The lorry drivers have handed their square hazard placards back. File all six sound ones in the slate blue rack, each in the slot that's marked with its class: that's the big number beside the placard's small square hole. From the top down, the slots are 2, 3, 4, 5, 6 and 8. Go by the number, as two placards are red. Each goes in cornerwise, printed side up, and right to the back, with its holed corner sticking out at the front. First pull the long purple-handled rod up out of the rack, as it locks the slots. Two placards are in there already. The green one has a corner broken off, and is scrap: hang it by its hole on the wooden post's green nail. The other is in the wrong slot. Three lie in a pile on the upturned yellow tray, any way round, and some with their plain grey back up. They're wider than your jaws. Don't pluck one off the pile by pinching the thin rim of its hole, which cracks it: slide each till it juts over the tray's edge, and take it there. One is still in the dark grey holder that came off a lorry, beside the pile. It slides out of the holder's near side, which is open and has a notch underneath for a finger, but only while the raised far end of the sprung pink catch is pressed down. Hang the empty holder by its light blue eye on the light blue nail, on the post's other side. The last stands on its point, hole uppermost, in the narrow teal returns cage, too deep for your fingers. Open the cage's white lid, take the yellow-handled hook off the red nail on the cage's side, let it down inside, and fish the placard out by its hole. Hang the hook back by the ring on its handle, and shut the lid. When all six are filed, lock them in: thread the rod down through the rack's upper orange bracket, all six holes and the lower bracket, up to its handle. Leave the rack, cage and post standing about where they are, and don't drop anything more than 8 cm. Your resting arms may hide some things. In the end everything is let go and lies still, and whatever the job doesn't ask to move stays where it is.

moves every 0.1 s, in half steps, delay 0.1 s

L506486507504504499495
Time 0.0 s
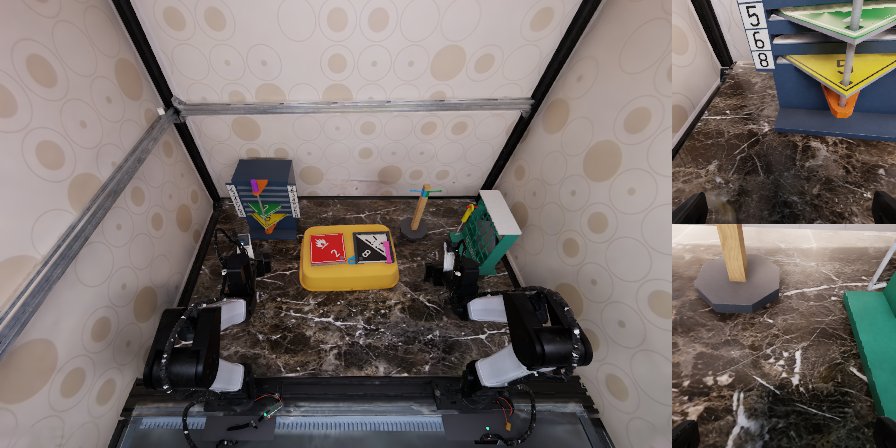C551 R587704375506550587600495496096 L424689380481534592598512516097

L512470513505508497495
L518432528515512496486
L526392543525518493488
L529356556535520491482
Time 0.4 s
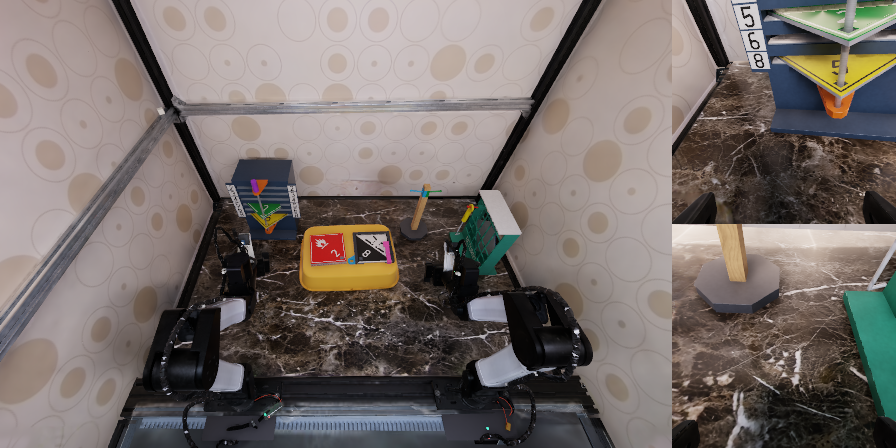C551 R587704375506550587600495496096 L426685382484532593599510513081

L532346558537522490488
L531354554535522491483
L530362550532522489488
L526370545530520490484
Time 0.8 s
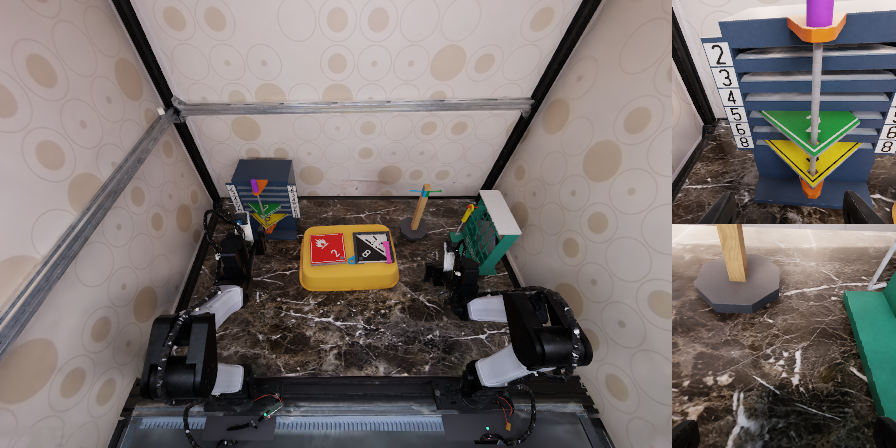C551 R587704375506550587600495496096 L430663391494515599600505505058

L526374543528518490490
L519404534521514492492
L513436527513512494500
L508468516507508496500
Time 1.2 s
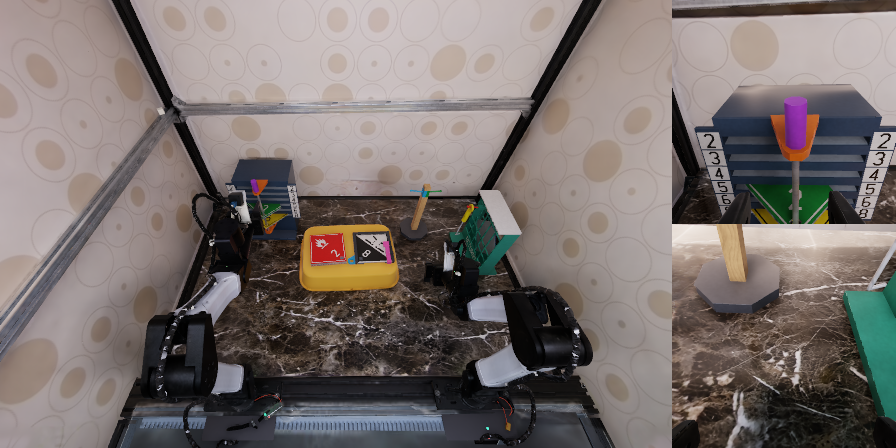C551 R587704375506550587600495496096 L433647397501501600600502499045

L505486511503506497500
L502488508
L500484508
L500484506
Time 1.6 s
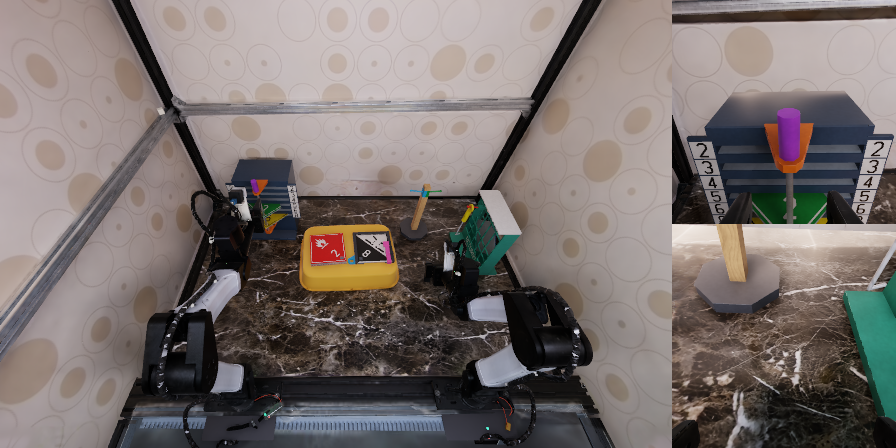C551 R587704375506550587600495496096 L434647397503502600600502497045

L500484506
L500484506
L501486504
L501490502
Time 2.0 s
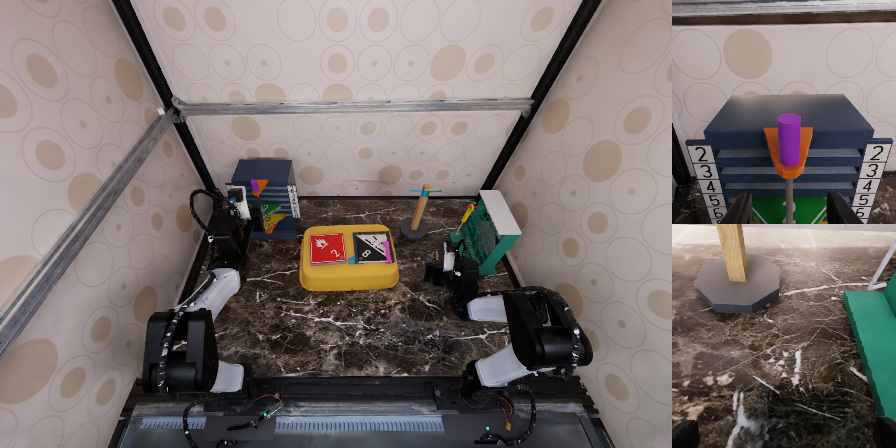C551 R587704375506550587600495496096 L434646398504500600600501496045

L500496500
hold
hold
L501496510
L501496518
